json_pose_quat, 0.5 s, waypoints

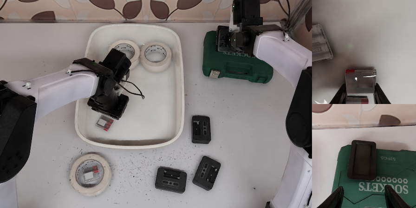R 552 -280 108, 64 -11 -76, -10 -99 6, 61. L 355 96 18, 13 -6 -99, -41 -91 0, 41. Camera 0 2 729, 47 -5 -88, -4 -100 4
{"right": {"position": [0.552, -0.280, 0.108], "rotation": [0.043, 0.938, -0.035, 0.342], "gripper": 0.061}, "left": {"position": [0.355, 0.096, 0.018], "rotation": [0.015, 0.975, -0.209, 0.072], "gripper": 0.041}}

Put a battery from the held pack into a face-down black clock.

{"right": {"position": [0.410, -0.229, 0.147], "rotation": [0.112, 0.870, 0.326, 0.353], "gripper": 0.037}, "left": {"position": [0.327, 0.081, 0.118], "rotation": [0.138, 0.881, -0.452, 0.028], "gripper": 0.025}}
